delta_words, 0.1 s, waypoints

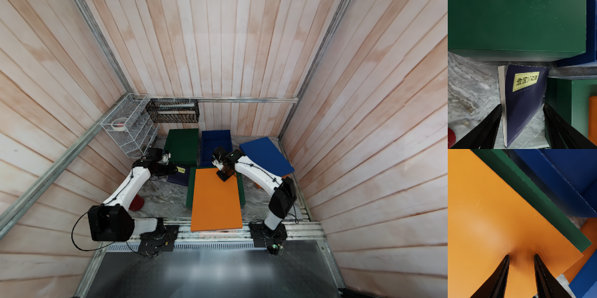R 5 706 378, -15 97 17, 72 -1 70, 40. L -327 729 427, 14 90 42, 98 -17 4, 62. Camera 874, 0 77 64, 100 0 0

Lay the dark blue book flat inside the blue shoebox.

R right 8 down 27 near 11 tipnear 5 tipright 4 close 1 L right 15 down 5 near 12 tipnear 4 cw 1 tipright 3 close 2
